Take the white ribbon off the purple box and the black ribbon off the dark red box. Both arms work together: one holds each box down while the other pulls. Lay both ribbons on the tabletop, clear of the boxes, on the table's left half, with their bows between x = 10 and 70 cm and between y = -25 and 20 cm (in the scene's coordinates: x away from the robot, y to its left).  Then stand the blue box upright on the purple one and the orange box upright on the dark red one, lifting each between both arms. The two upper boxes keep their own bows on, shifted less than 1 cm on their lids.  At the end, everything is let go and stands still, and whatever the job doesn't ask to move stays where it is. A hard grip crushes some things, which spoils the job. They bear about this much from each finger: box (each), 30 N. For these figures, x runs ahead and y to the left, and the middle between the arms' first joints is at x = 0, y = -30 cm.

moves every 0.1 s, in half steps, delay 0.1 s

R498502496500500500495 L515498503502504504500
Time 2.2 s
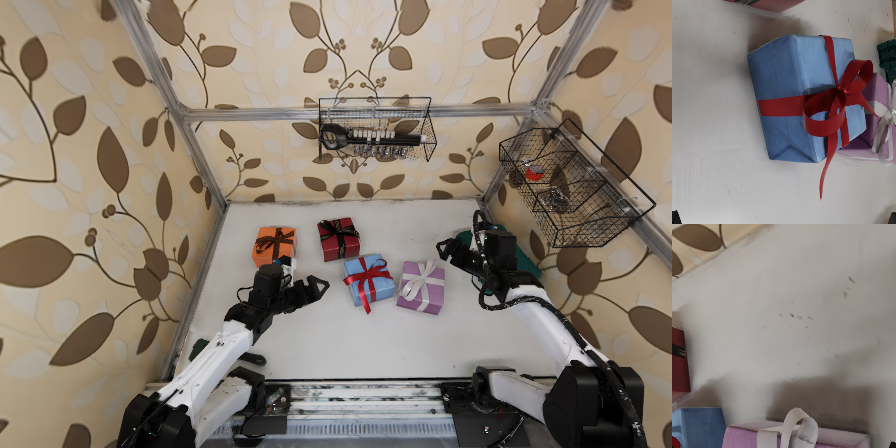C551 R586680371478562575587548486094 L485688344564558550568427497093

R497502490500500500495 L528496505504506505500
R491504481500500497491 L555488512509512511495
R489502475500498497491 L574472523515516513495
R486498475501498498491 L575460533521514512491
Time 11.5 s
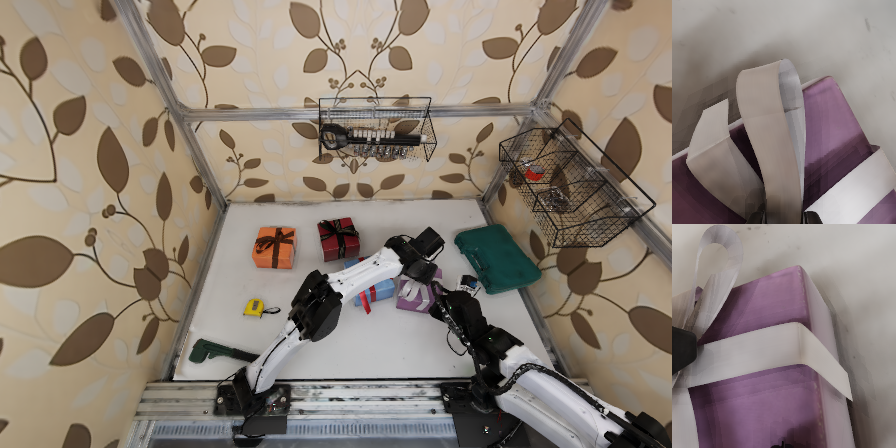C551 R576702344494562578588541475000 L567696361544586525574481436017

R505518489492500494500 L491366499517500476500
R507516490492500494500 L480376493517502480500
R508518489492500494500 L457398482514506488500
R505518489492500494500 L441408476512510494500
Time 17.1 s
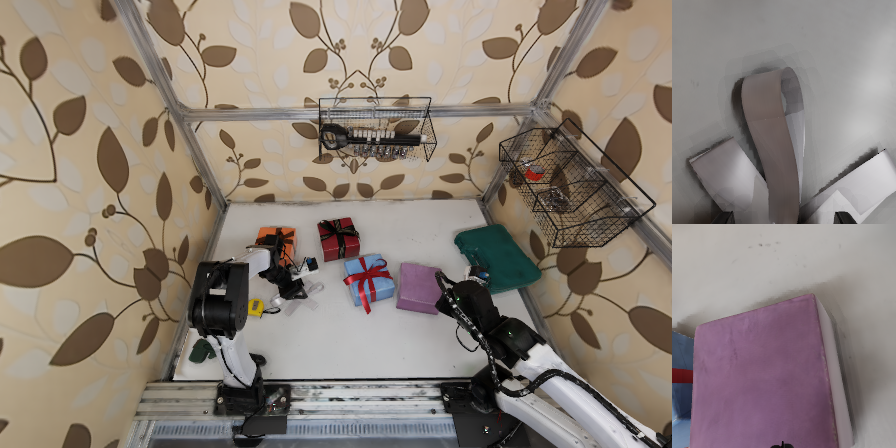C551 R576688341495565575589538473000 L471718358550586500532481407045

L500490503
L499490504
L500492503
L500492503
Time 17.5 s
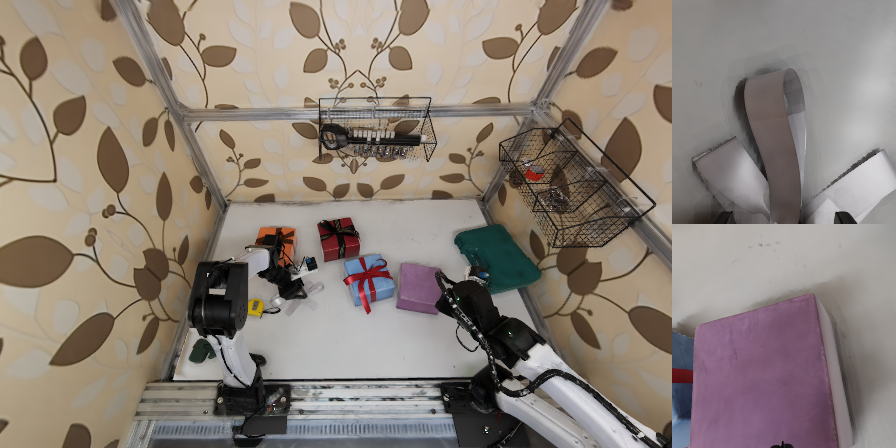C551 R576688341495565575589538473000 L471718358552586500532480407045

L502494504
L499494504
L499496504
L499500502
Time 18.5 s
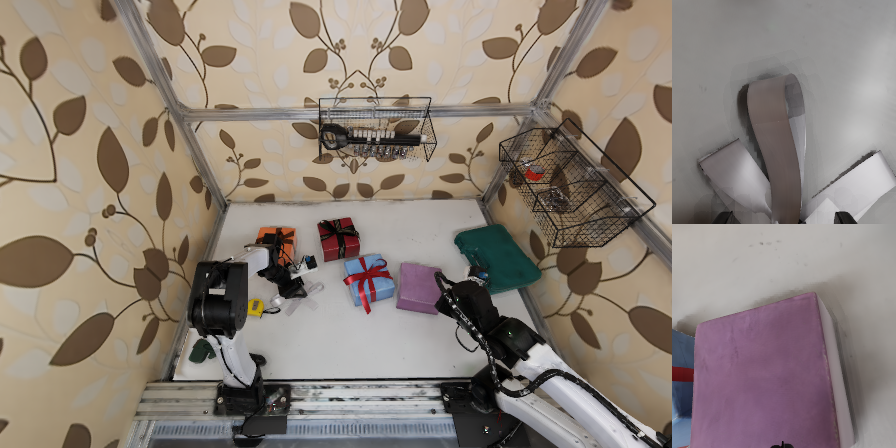C551 R575688341494566575589537474000 L471717358553585499532480407045

R447468475509486474500 L500446500502500501507
R461472479507492476500 L500444500
R468472480510496473500 L500432500504500501505
R469472478512496469500 L501428498504500501505
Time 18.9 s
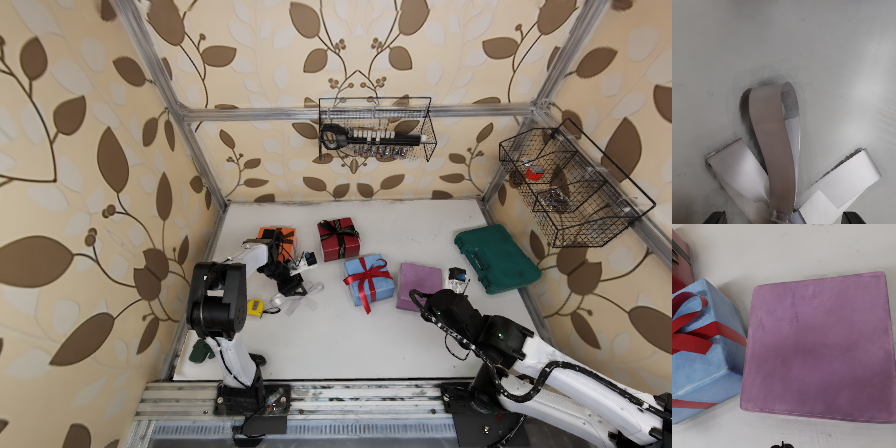C551 R563684336489565575595529488000 L471712359552585499532479408053

R465470477511492471500 L501430496
R460468484512492469500 L503424502508504503500
R458470487514492466500 L505420506511508505500
R464474489515492469500 L505430506511510505500
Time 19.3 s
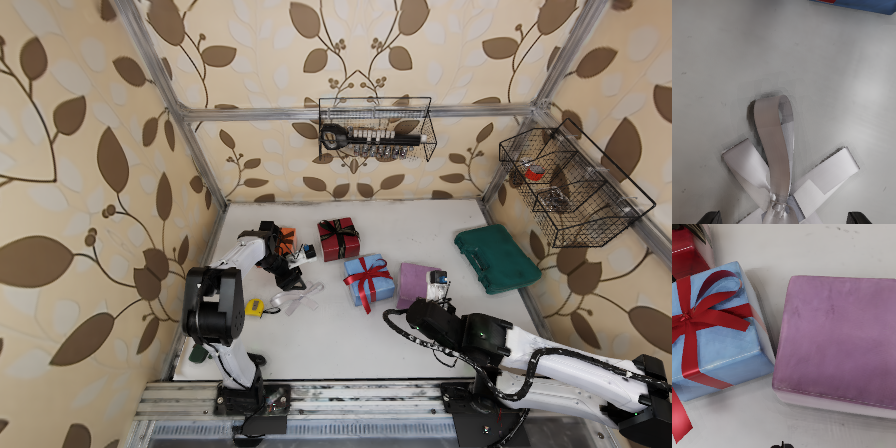C551 R553680332491565576599516499000 L471703360552585500532481407056

R456476496516490467500 L507426515519514508500
R453478504515488464500 L511424520522520513500
R458480507515488469500 L512432518521518512500
R451482510514484466500 L513432524526520516500
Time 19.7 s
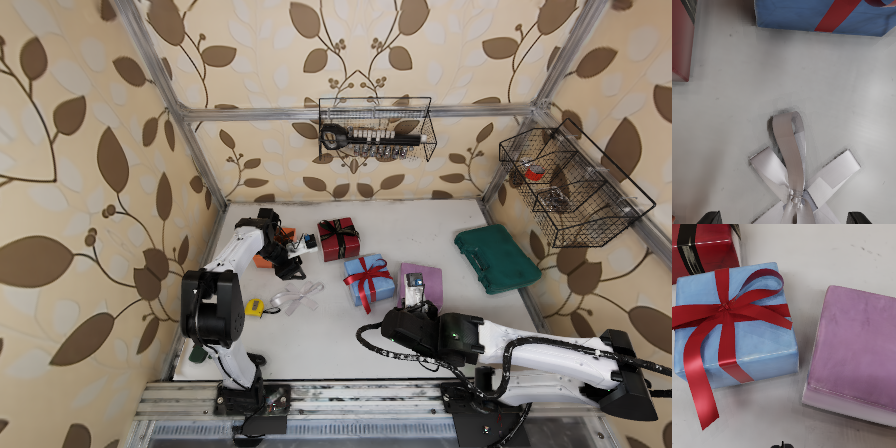C551 R542678331493562578600502508000 L472692365551586504526489404056

R447480512515480464500 L510436524524522517500
R450480511514482466500 L508448520523520516500
R444486519515480464500 L510448527524520517495
R440488529517478463500 L512460528523522519495
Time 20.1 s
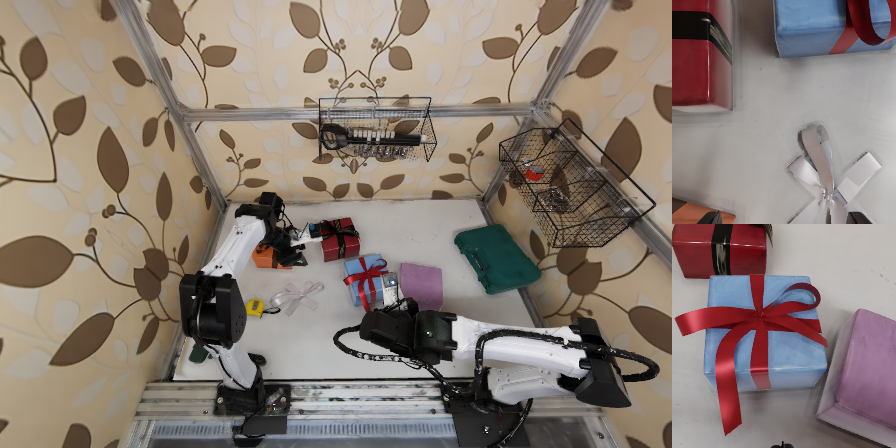C551 R532676332494560579598487517000 L475681370549587511517503401055

R449490527516480467500 L511468525520518517500
R449494540516480467500 L515472530522520518500
R449496552517480466500 L514476529522520518500
R449496555515482469500 L515478530522518518500
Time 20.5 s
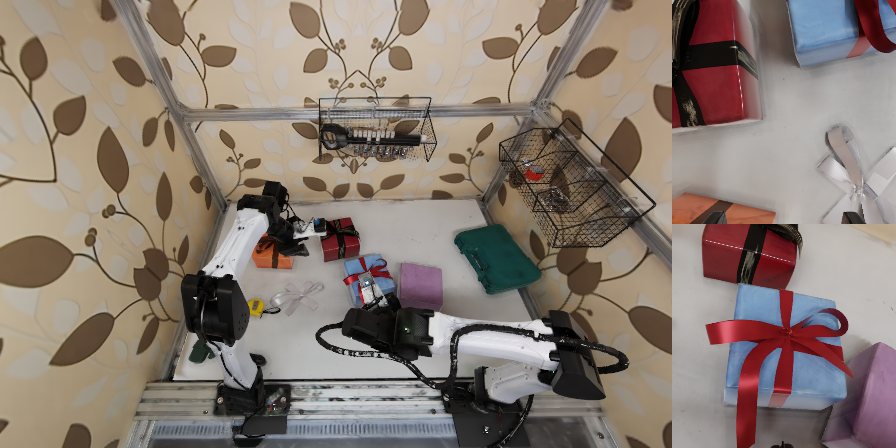C551 R523677335494558581592472527000 L477675374545588516507515401052

R446500562516480467500 L517482532524518517500
R445500564517478466500 L517486534526518519500
R447498561515480469500 L517490534524516517500
R446504565515480469500 L520492541527518517495
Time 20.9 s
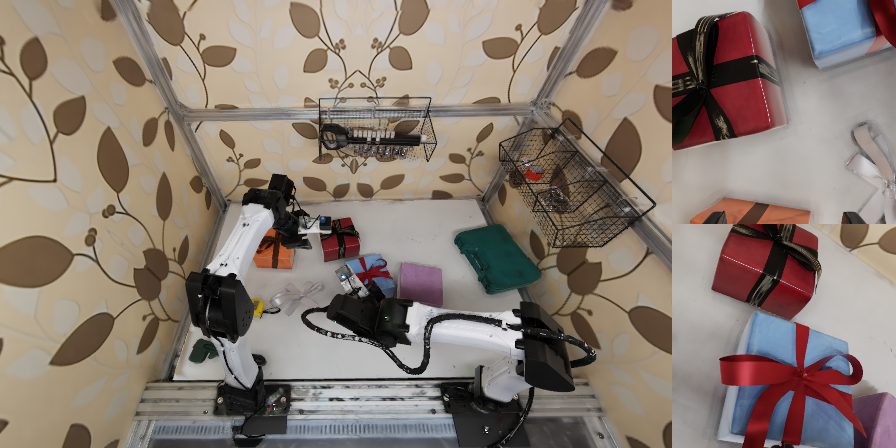C551 R514678344494555583584457534000 L480671378542588521496525403052

R447508568516478467500 L522494545530518516495
R450512567515480469500 L521494547531516515500
R449518572513480468500 L525498547534516514500
R450520575512478469500 L525500547534516514500
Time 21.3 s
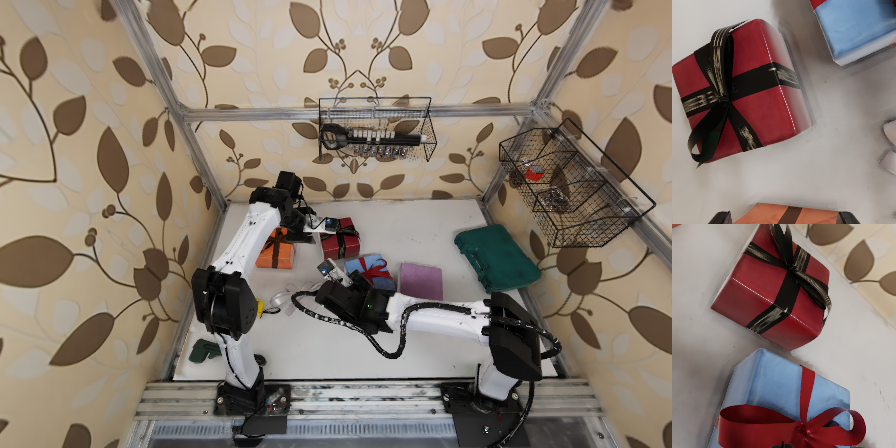C551 R507681354495552585572443539000 L483671382539588526486534407047

R450522577511478471500 L527504549534516514500
R463516555509482480500 L521508537525512513500
R464514548508484481500 L516516533522508513500
R464510543508484481500 L515518530521508512500
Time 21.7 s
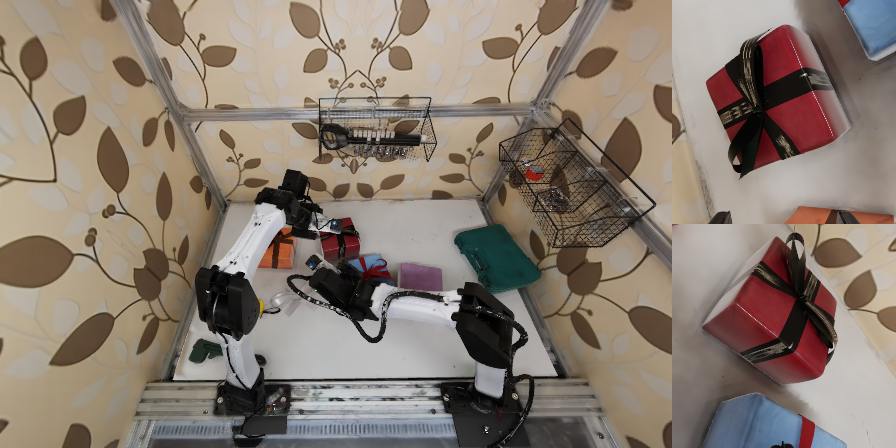C551 R501686364495549587560432542000 L486670387538586534477545414047

R464512548509486484500 L515518528519508511500
R473516545506488485500 L516512526517506510500
R481516538505490486500 L514510525516504509500
R482510529505492489500 L512512521514502508500
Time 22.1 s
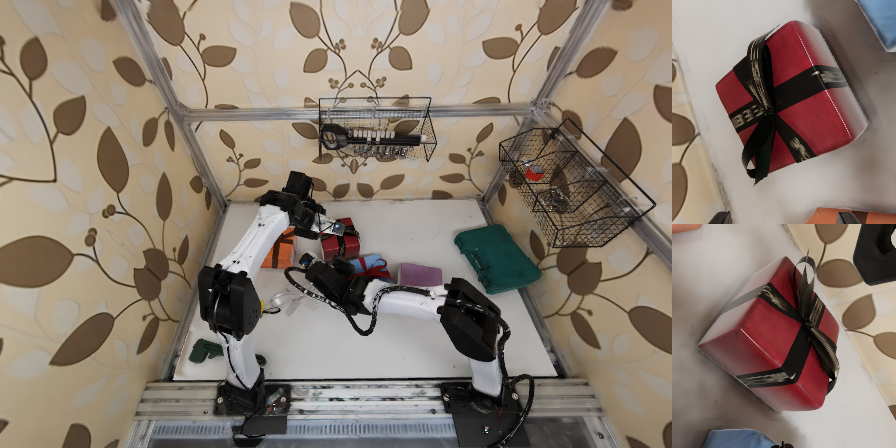C551 R497688370493548588552427544000 L488672390537585538471549418047

R481506523506492492500 L512514518513502506500
R482508522505494493500 L510514517511502505500
R485510521503494495500 L510508517511502505500
R488510524503496495500 L510508517513502506500
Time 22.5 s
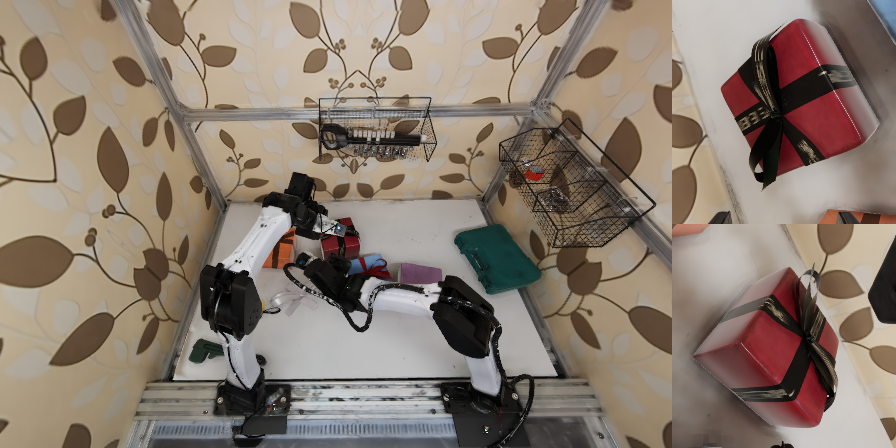C551 R495688373492546588547424544000 L489673391537584540469552420047

R488512524502496494500 L511510515510502507500
R489510519503496495500 L511512513508500506500
R491508513 L509510511508500506500
R496508509 L506508512507498505500
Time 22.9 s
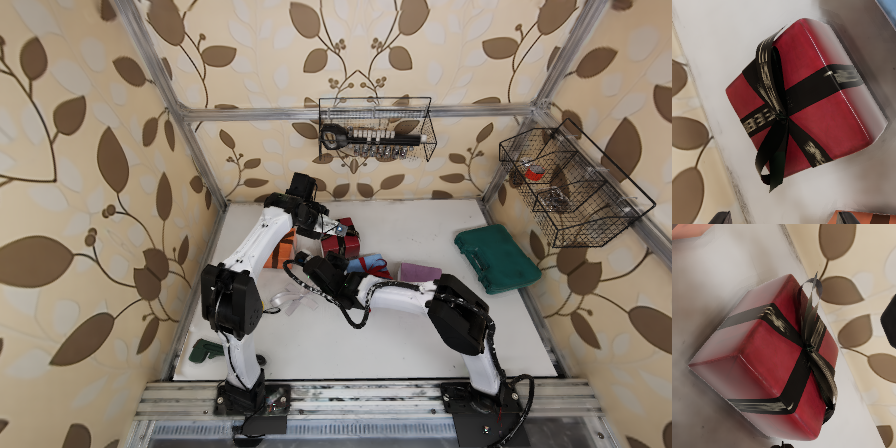C551 R493689375492546589545422544000 L490673392537583541467553422047

R497508508 L506508509507498505500
R497510508 L504508508507498505500
R498510506 L506508509507498505500
R498510506 L505504506
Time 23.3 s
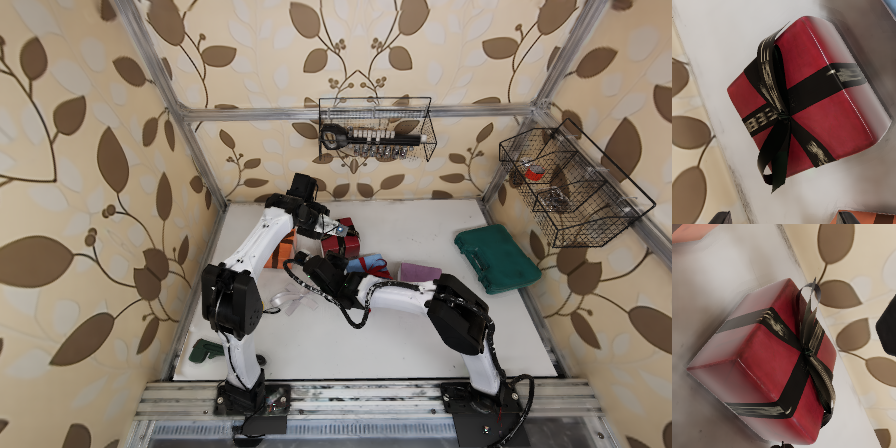C551 R493689375491545589544422544000 L490674392536583542466554423047

R499506504 L503498507
L499498504
hold
hold
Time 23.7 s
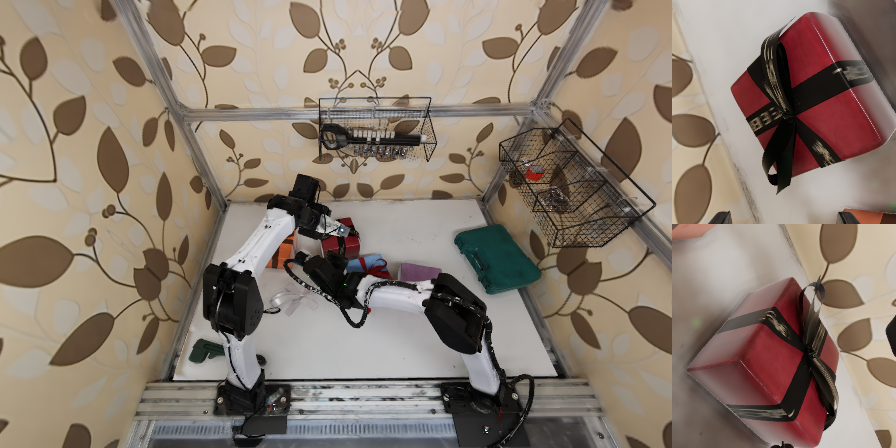C551 R493690376491545589544422544000 L491674393534583544466555424047

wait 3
R498504513 L506512509496498502500
R498508528 L512524521493498507500
R496514551 L523544541488496514500
R494516564 L529554552486494520500
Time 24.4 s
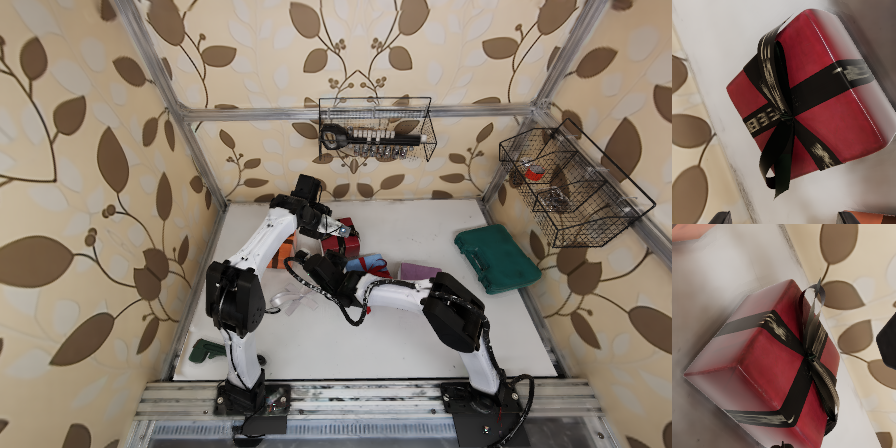C551 R493691378491545589544422544000 L492676395532584543465553423047

R494514564 L527554549485492521500
R489520556 L520558541484492523500
R489524546 L513558536482492522500
R487524535 L508552527483492520500
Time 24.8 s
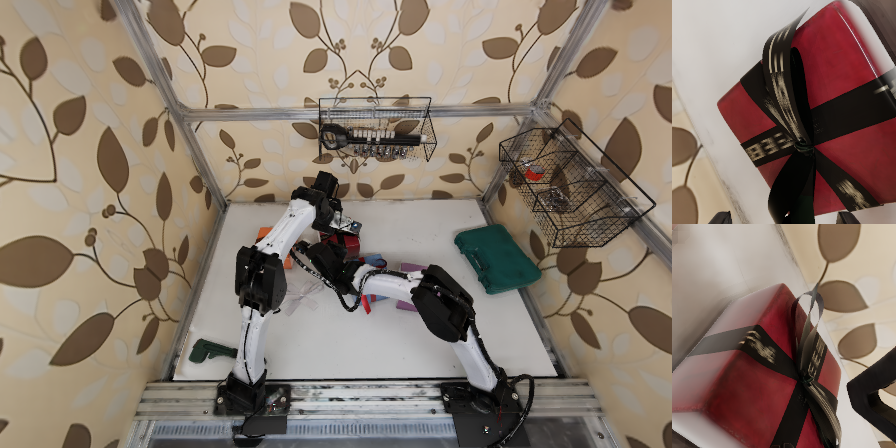C551 R493695389493545589544422544000 L498686405524589539462545419047

R490528525 L501554513486494517500
R490526517 L495554497486496512500
R491524513 L494546491491498509500
R491514509 L495532497494498505500
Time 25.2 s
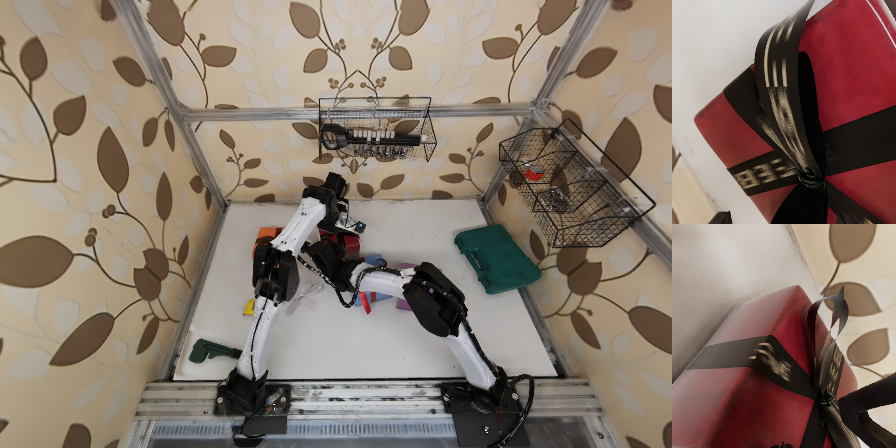C551 R492700393492546588543422545000 L499694409517592535462539416047

R494512505 L497534498
R497510505 L500526500
R497512505 L502530501
R499518502 L501530498
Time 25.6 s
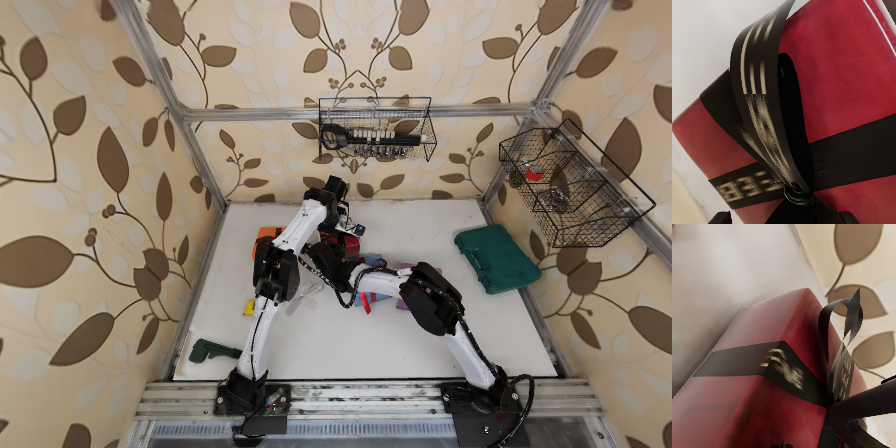C551 R491702394491545589544422544000 L499698409515593533461537415047

R500522500 L502522501
R501524498 L502520501
R504524498 L501518498
R505524496 L500520500
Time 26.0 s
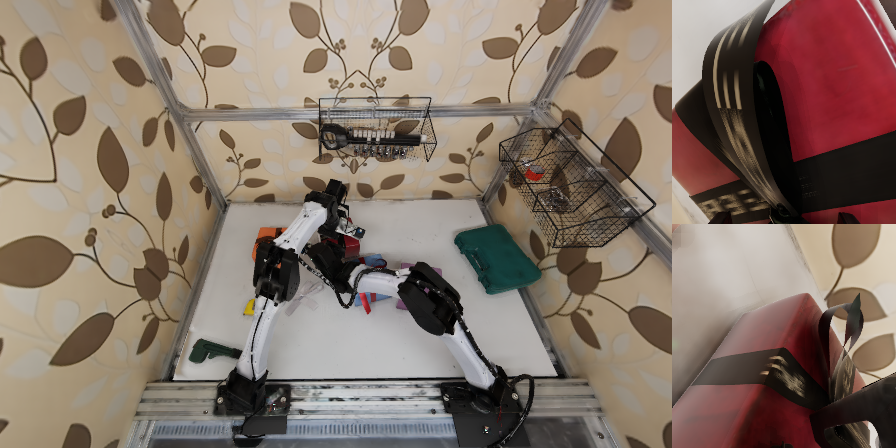C551 R491703395491544589545422543000 L499701408515593533461536415047

R506524495 L501516498500500500495
R506524495496502495500 L501514498500500500495
R506524495496502495500 L502514501500500500491
R506522495496502495500 L502512501500500500491
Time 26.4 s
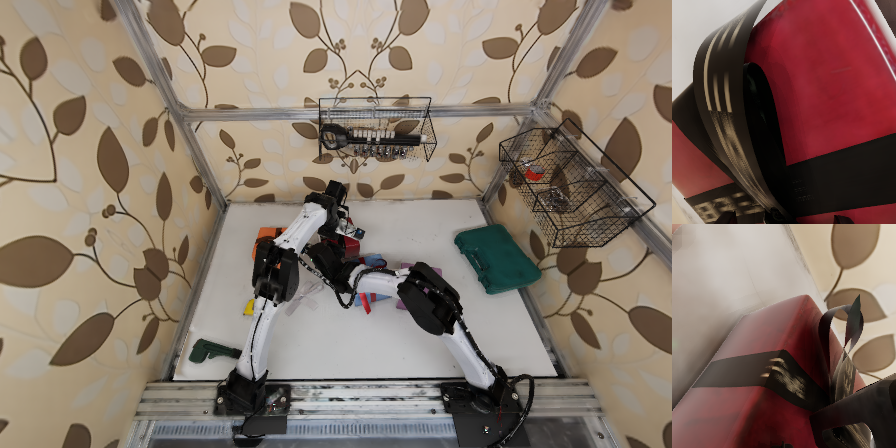C551 R491703395490544589545422543000 L499702408515593533461536415041

R506522495496502495500 L503512502500500500491
R506520495495500497500 L502512501500500500491
R506520495495500497500 L502510501499500502491
R506518495495500497500 L500510500499500502491
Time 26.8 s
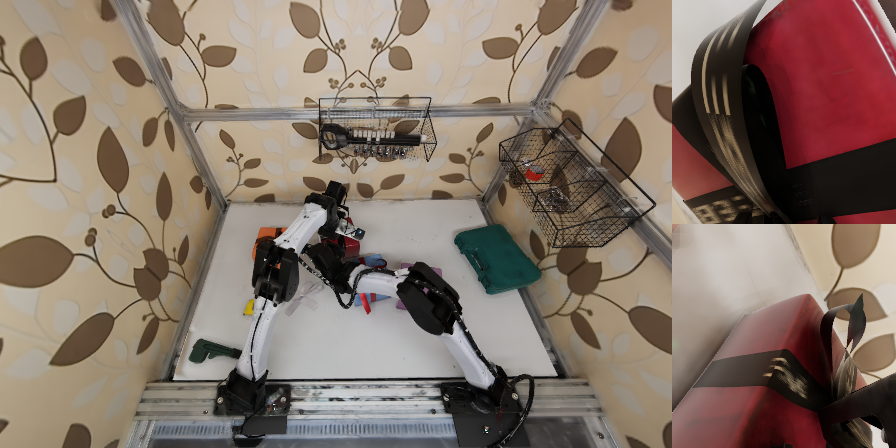C551 R491703395491543590546422543000 L499702408515593533462537415027

R505518493495500497500 L500506500499500502491
R506518495495500497500 L501508498497500500491
R506518495496500495500 L500508497497500500491
R505518493496500495500 L500508497497500500495
